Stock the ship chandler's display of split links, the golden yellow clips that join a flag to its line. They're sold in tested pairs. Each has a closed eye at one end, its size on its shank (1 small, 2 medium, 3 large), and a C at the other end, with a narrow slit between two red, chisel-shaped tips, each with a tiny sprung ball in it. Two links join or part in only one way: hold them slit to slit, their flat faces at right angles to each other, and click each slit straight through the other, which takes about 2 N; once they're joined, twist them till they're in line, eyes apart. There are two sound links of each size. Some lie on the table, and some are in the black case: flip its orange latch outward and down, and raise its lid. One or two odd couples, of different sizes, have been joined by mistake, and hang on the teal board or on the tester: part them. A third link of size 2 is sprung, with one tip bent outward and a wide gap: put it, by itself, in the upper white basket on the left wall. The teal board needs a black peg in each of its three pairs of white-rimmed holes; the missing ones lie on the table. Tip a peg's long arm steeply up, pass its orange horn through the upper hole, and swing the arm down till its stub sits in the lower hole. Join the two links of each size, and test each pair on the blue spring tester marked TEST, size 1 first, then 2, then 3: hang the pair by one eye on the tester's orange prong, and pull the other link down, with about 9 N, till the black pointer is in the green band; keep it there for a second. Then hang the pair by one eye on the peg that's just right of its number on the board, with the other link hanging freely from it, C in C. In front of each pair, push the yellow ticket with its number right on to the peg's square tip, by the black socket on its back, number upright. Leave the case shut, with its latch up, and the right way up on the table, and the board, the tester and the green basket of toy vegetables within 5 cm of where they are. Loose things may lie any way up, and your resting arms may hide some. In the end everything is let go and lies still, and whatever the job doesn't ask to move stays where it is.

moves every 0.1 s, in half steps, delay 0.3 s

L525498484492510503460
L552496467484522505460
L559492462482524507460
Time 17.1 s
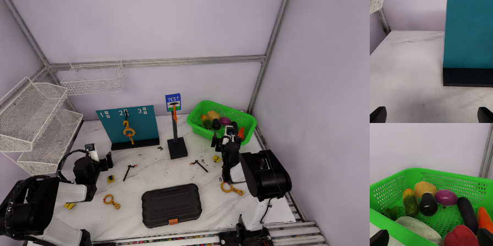C546 R548673397504508600600503496093 L390687374480534592598506519092

L567492454477530509467
L570506446469532512477
L562516448469530510493
L564514446469532512500
L566512444467532514500
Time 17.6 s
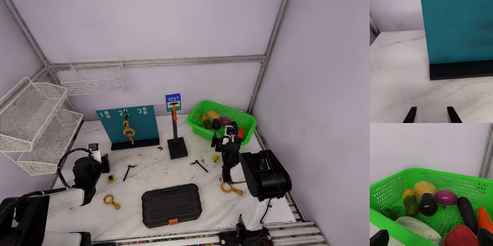C546 R548673397504508600600503496093 L398683369490538592599509507024

L557506454473528512500
L561492456475530514500
L561492454475532514500
L555492459479528513500
L555488454479528515500
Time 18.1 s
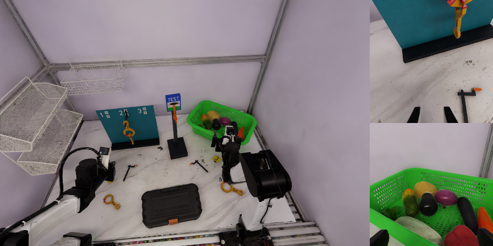C546 R548673397504508600600503496093 L411683359504553585598515486021

L557490450477530517500
L549488457481526515500
L549484455483528517500
L551486449481528519500
L545486457485526517500
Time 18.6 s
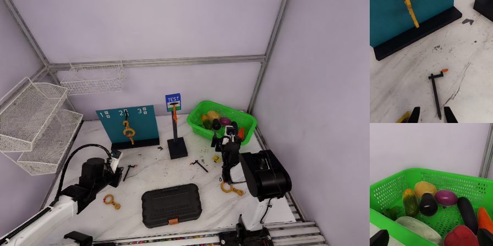C546 R548673397504508600600503496093 L424682351516564575591519464021

L545482457485526517500
L545484453483526521500
L539486458485522519500
L543492455485524517500
L541504449481524517500
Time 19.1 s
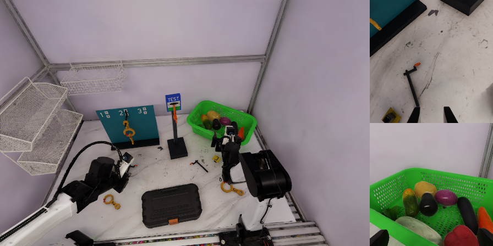C546 R548673397504508600600503496093 L434679343524573564581521445021

L539506450481522515500
L548506447481524513500
L550508445481522511500
L552508441479522511500
L554508441479522511500
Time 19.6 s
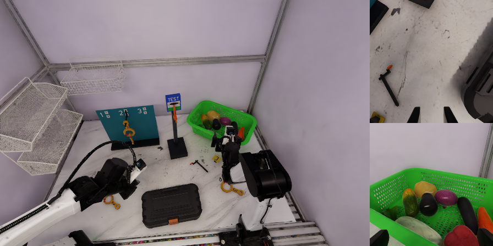C546 R548673397504508600600503496093 L446679334529581551567521429021

L556508442479522511500
L554508441479520511500
L556510440477520513500
L556510438477520513500
L556508438479520515500
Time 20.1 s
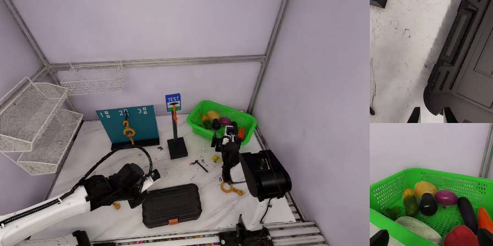C546 R548673397504509600600503496093 L458681323531588536550517415021

L554510435479522515500
L552510435479522517500
L548510439481520517500
L529506454485514515500
L521506459487510513500
